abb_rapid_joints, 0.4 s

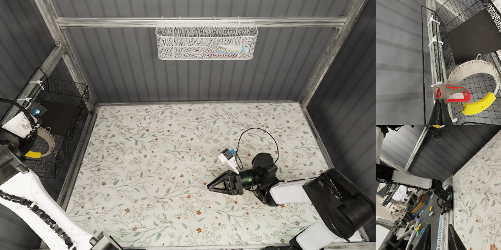R joints 27 92 25 64 -74 48, 187 -22 174, -22 98 -1, 60 13 -79, 23. L joints 50 69 97 -55 16 74, 243 523 428, 76 47 -44, -13 -56 -82, 2. Camera -121 56 884, 63 0 -77, -2 -100 -1
T_ROB_R: MoveAbsJ [27.4,92.2,24.8,63.6,-74.5,47.8], vmax, fine, tool0;
T_ROB_R: g_MoveTo 22.9;
T_ROB_L: MoveAbsJ [49.8,68.7,96.6,-55.0,16.2,73.7], vmax, fine, tool0;
T_ROB_L: g_MoveTo 1.7;

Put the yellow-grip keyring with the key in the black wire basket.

T_ROB_R: g_MoveTo 24.0;
T_ROB_L: MoveAbsJ [42.1,75.3,96.6,-52.3,12.0,68.2], vmax, fine, tool0;
T_ROB_L: g_MoveTo 0.0;
